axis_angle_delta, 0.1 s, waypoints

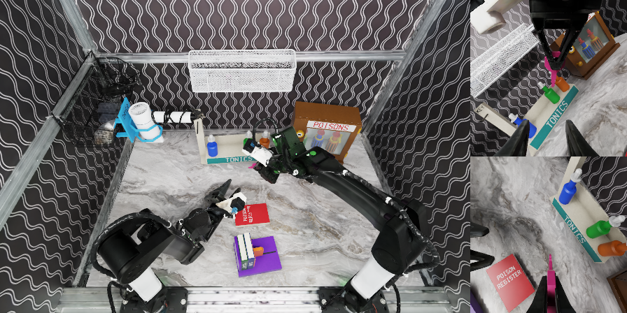R 367 -20 216, 44 52 -73, 86 -48 18, 7. L 311 64 179, 85 -52 6, -35 -66 -67, 41. Camera -122 51 888, 62 1 -78, 0 -100 -1

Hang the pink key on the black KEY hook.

right position: -1.1 1.8 -0.2; rotation: 0.57 0.80 0.19 8.5; gripper: 0.0
left position: 0.0 0.0 0.0; rotation: -0.82 0.57 0.06 0.5; gripper: 4.0
